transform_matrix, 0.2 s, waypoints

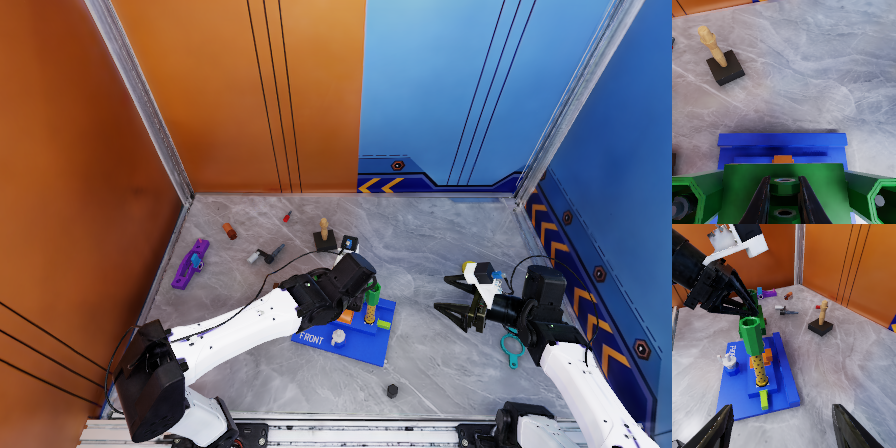R 247 -180 204, 46 86 -24, 88 -47 -1, 68. L 288 32 181, 68 -20 -71, -28 -96 1, 22. Camera -135 49 872, 66 1 -75, 1 -100 -1
right matrix: 0.121 0.881 0.457 0.247 0.213 -0.473 0.855 -0.180 0.970 -0.006 -0.244 0.204; gripper: 0.068
left matrix: 0.681 -0.280 0.677 0.288 -0.193 -0.960 -0.203 0.032 0.707 0.008 -0.707 0.181; gripper: 0.022

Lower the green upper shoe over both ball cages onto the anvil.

right matrix: 0.120 0.882 0.456 0.247 0.213 -0.472 0.856 -0.180 0.970 -0.005 -0.244 0.204; gripper: 0.067
left matrix: 0.683 -0.277 0.675 0.288 -0.189 -0.961 -0.204 0.032 0.705 0.012 -0.709 0.172; gripper: 0.000
